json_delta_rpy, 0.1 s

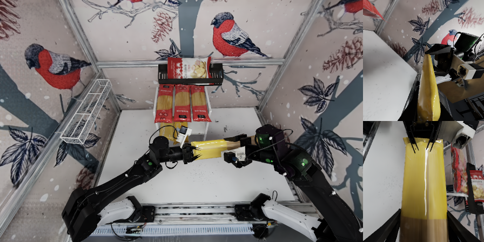R 193 -132 336, 50 62 -60, 73 6 68, 75. L 188 -26 328, 14 -99 -3, -68 -12 72, 18. Camera -118 58 900, 64 0 -77, -1 -100 -1

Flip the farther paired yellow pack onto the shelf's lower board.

{"right": {"position": {"x": -1.3, "y": -0.9, "z": 9.2}, "rotation": {"roll": 0.5, "pitch": -4.0, "yaw": -0.1}, "grip": 0.37}, "left": {"position": {"x": -0.8, "y": 0.3, "z": 7.6}, "rotation": {"roll": 0.4, "pitch": -4.0, "yaw": 0.0}, "grip": 0.00}}
